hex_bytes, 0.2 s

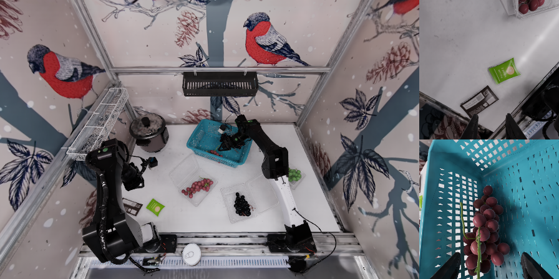R 71 801 601, -74 66 -10, 41 58 70, 62. L -301 679 322, 14 99 9, 58 0 -81, 26. Camera 880, 0 77 64, 100 0 0

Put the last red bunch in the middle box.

7F183A8F97F17FE83D527800800800800800800B6C
